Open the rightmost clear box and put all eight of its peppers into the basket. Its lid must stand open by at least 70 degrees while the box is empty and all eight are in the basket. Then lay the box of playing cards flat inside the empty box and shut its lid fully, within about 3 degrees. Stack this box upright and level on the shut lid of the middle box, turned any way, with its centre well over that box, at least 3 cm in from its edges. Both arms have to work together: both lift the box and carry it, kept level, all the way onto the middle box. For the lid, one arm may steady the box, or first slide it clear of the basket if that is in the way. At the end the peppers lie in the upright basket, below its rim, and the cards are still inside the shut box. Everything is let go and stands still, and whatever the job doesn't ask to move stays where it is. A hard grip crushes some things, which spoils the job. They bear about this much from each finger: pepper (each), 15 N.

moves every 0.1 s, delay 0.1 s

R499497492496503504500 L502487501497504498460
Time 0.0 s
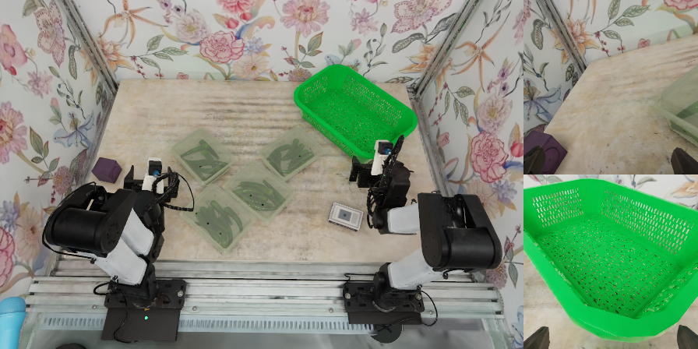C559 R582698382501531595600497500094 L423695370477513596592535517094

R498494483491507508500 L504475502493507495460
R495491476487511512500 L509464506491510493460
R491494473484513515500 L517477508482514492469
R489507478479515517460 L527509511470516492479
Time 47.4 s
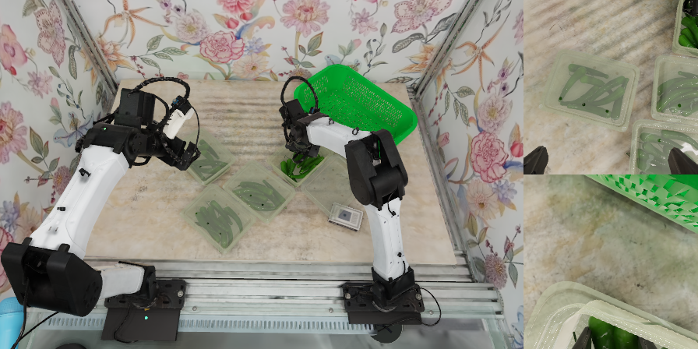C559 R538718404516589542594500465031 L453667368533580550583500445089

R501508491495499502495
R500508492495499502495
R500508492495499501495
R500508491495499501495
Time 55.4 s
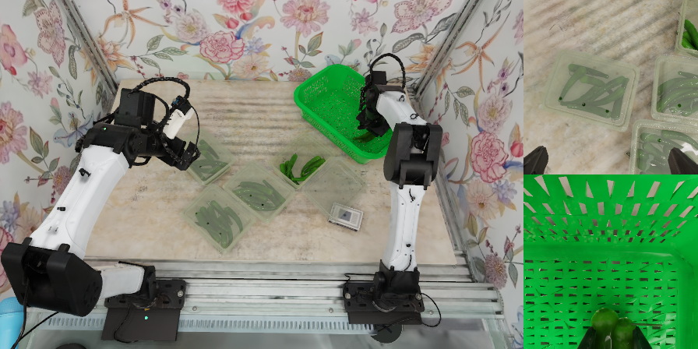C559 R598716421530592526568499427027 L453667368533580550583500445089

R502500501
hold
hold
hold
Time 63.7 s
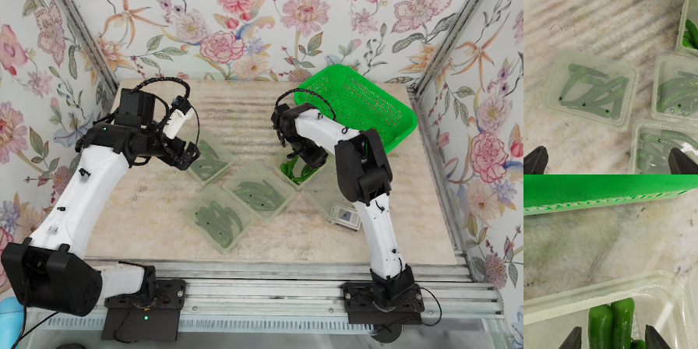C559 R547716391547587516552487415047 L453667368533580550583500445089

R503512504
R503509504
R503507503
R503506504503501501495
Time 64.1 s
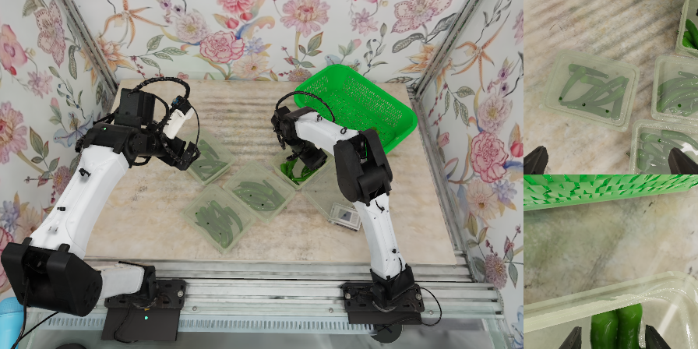C559 R547718391547587518552489415047 L453667368533580550583500445089

R502507504505501502495
R502506505507501504495
R500502508510501505500
R500502508508501505495
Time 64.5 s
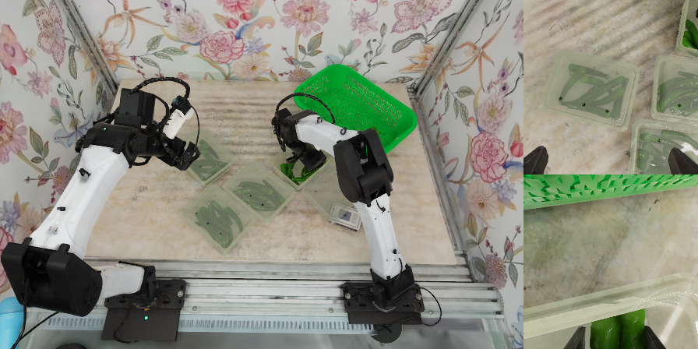C559 R547720392546587521552493415041 L453667368533580550583500445089

R500501507506501504495
R500501506504501503495
R500501504503501503495
R501500503502501502495
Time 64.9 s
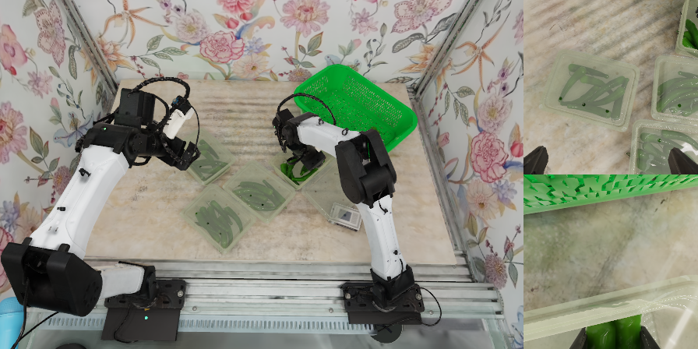C559 R547720393544586525552498415034 L453667368533580550583500445089

R501500503502501502495
R501500502
hold
R502500500500501501495
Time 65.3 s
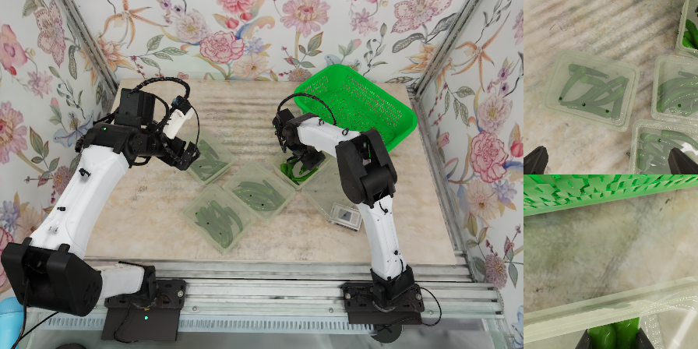C559 R547720394543586526552500415029 L453667368533580550583500445089

R502500500500501501495
R501500499499501501495
hold
R500500498499500500495
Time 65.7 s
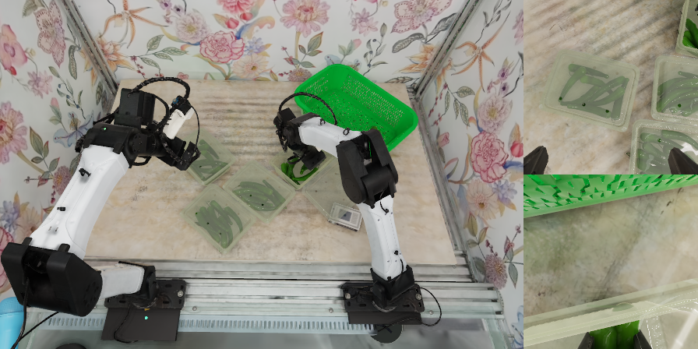C559 R547720394543586527551501414026 L453667368533580550583500445089

R500500498499500500508
R500500498
R500500498
R499491497
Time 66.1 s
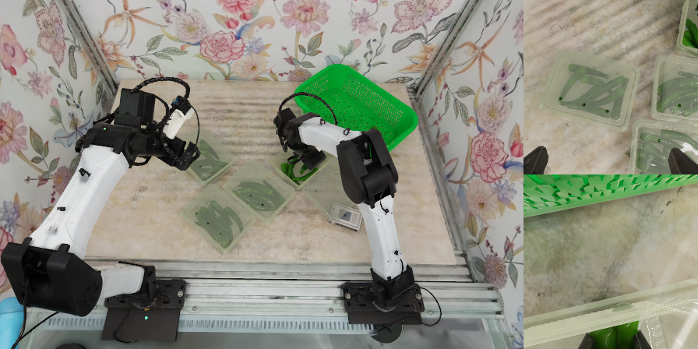C559 R547720394543587526551501414026 L453667368533580550583500445089

R498482497
R497473497
R494465500
R494468502
R495476502
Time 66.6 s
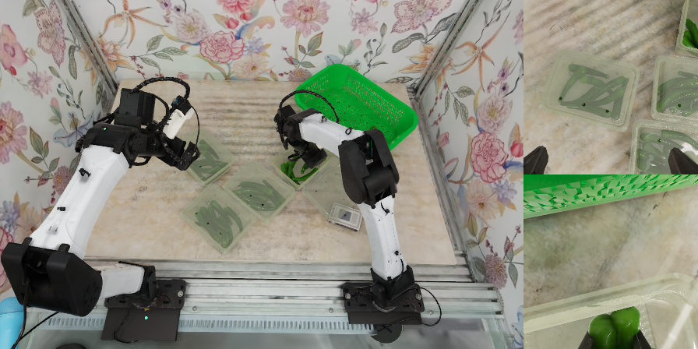C559 R547716393543587523550498414026 L453667368533580550583500445089

R496485501
R495490502
R494490503
R495491504
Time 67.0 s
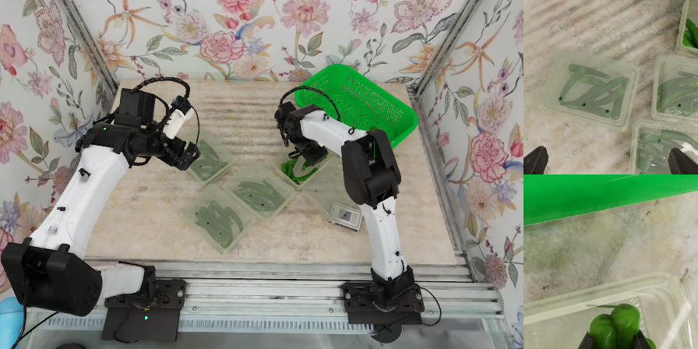C559 R547713393543587523550498413026 L453667368533580550583500445090

R497493503
R498495502
R498496502
R499498502
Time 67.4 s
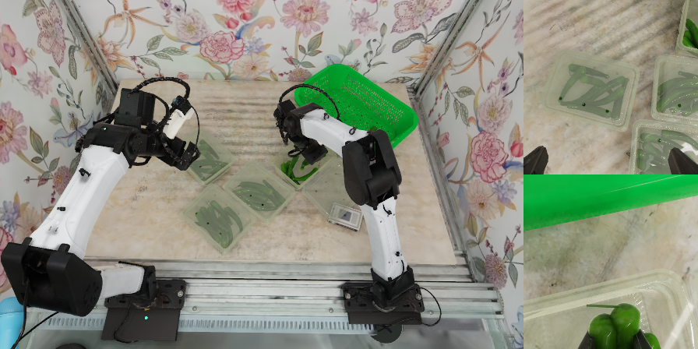C559 R547712393542587524550500414026 L453667368533580550583500445090

hold
hold
hold
hold
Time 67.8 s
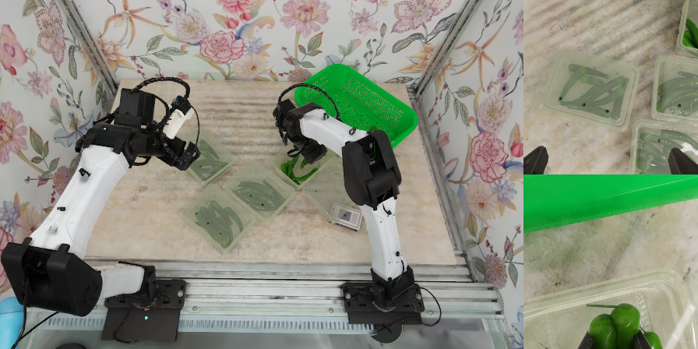C559 R546711393543587525551500414026 L453667368533580550583500445090

hold
R501488501499497500500
R501475501499495500500
R503462503499492500500
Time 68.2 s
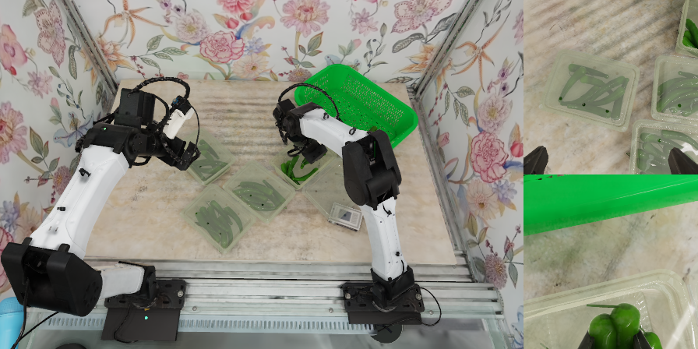C559 R546710394543587526551500414026 L453667368533580550583500445090

R504454504499490500500
R507453506499489499500
R510457507497488499500
R516462510496488498500
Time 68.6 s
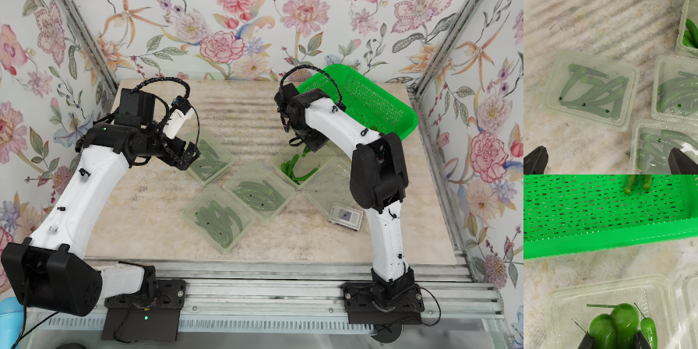C559 R545695396539586532558504419026 L453667368533580550583500445090

R519465513495488498500
R520468517495488498500
R519471520495487499500
R520482524494487499500
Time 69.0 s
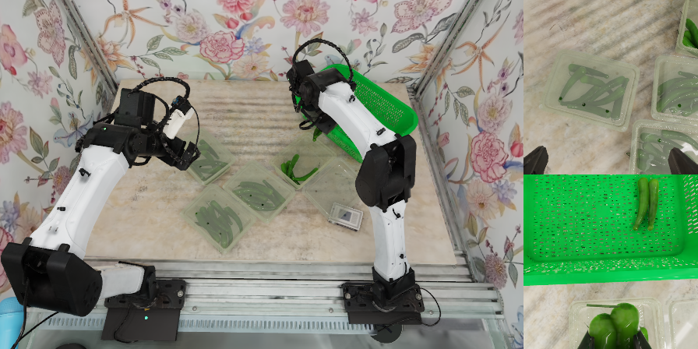C559 R551680402537585538565506424026 L453667368533580550583500445090

R521495527491486498500
R522512531491486497500
R521520533493486498500
R521526533494485499500
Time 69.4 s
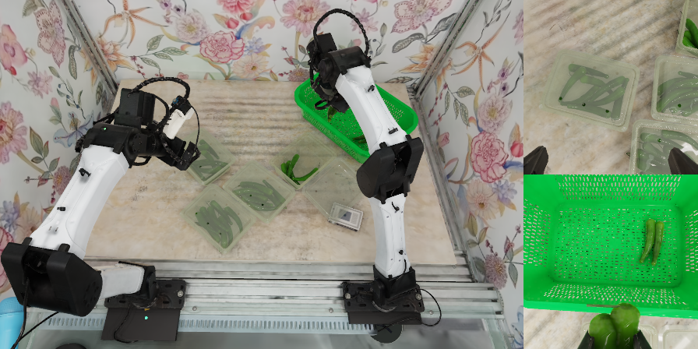C559 R560671412535584541572504431026 L453667368533580550583500445090

R518525539497485500500
R516530544499485501500
R515535545499485501500
R513543542498484501500
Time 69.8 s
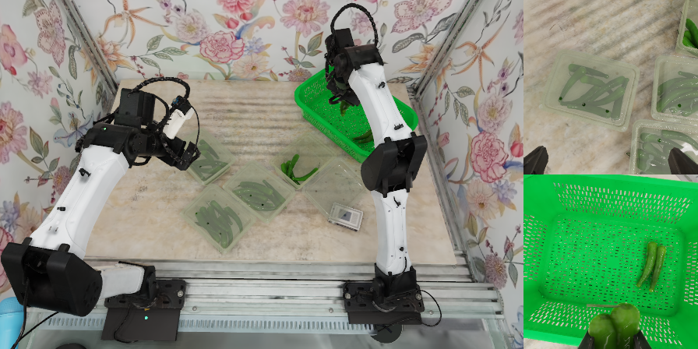C559 R568674419532584543578502437026 L453667368533580550583500445090

R511545542499484501500
R508548539500485502500
R507554536499485502500
R505560531496485502500
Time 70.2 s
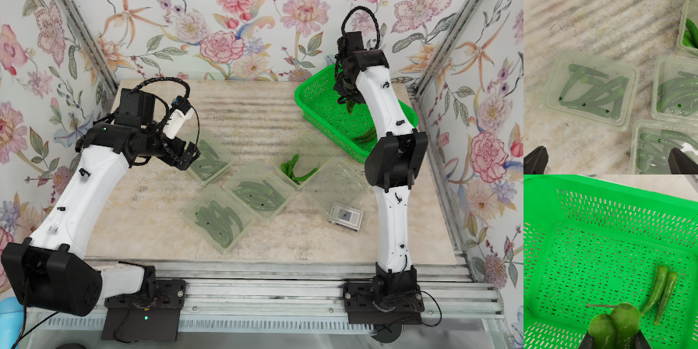C559 R574683429528584546585501447026 L453667368533580550583500445090

R504563529494485502500
R502563525495485502500
R500557521497486502500
R499545517500488503500
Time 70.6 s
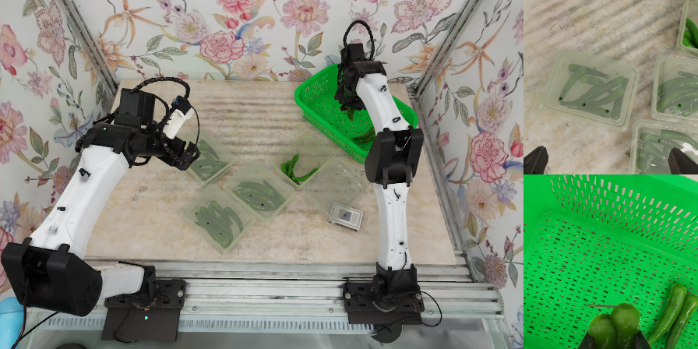C559 R576697433524587543589497455026 L453667368533580550583500445090

R498539516502490503500
R498535515502491503500
R498529514503492503500
R498522513503494503500
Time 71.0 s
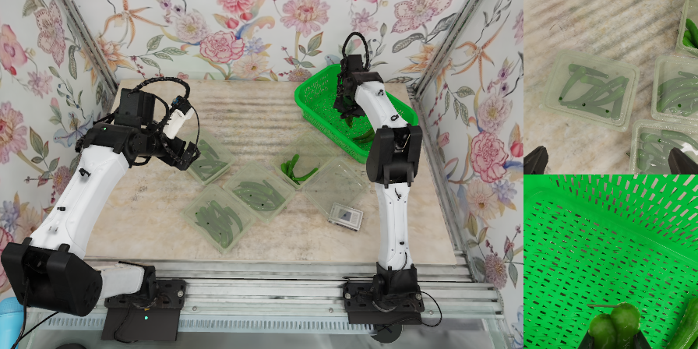C559 R577706435521588543592497462026 L453667368533580550583500445090

R498522511502495503500
R499520510502495503500
R499523508501495503500
R500526506500495503500
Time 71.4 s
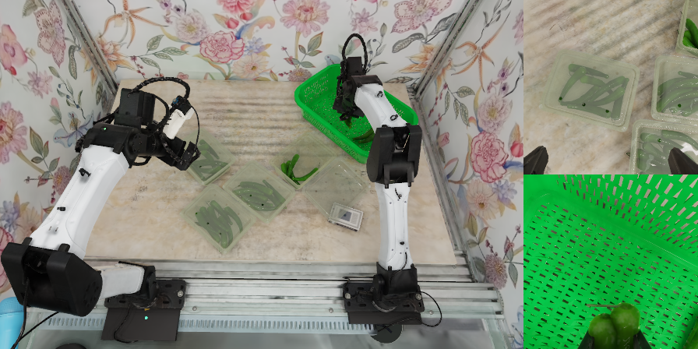C559 R576708436520587545593497464026 L453667368533580550583500445090

R500525507501495503500
R499523507501495503500
R499520507501495503500
R499516507501496503500
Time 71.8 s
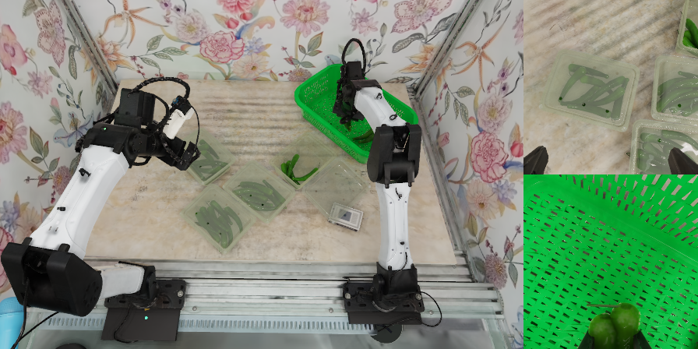C559 R576712436519587545594497466026 L453667368533580550583500445090

R499515507501497503500
R500515505501497503500
R499515505500497503500
R499515505500497503500
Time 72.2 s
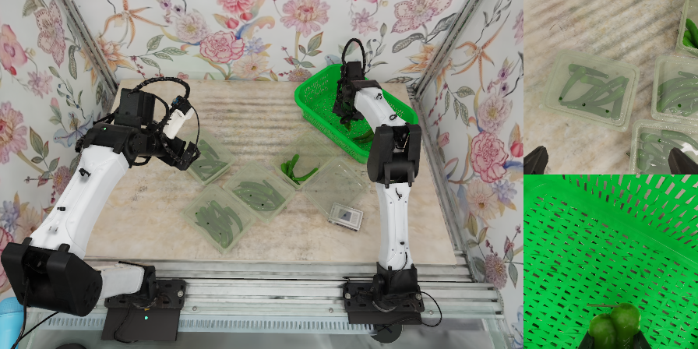C559 R576712436518587546594498467026 L453667368533580550583500445090

R500512505500498502500
R499512503
R499511501
R498507500
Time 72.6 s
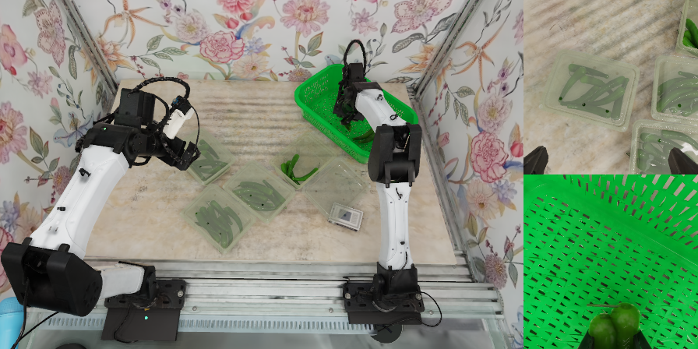C559 R577714438516587547595500468026 L453667368533580550583500445090

R499503499
hold
hold
hold
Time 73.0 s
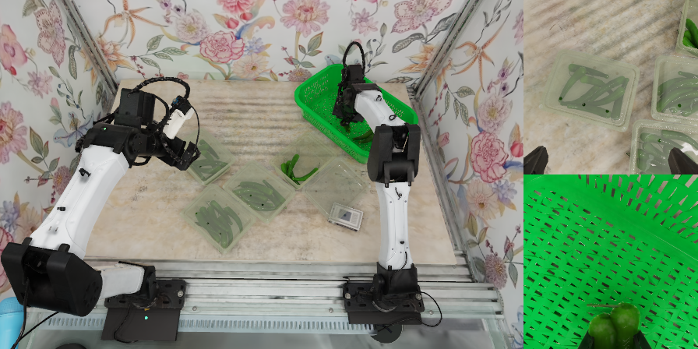C559 R576715438515587546595500469026 L453667368533580550583500445090

R500500499500500500517
R500499499500500500517
R500500499500500500510
hold
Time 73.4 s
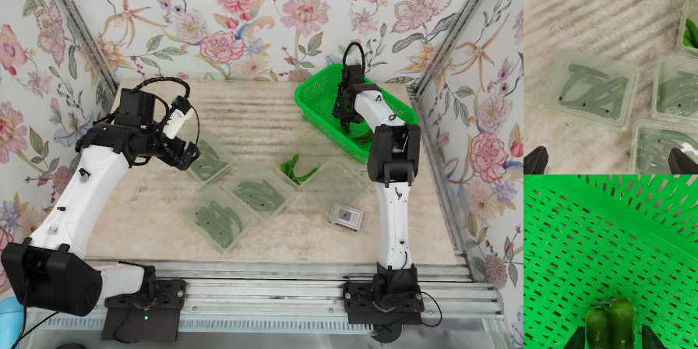C559 R576716438515587546595500469042 L453667368533580550583500445090

hold
R500497500
R500489502502500500500
R499482503504500500500
R499469504506500500500
R499456506508500501500
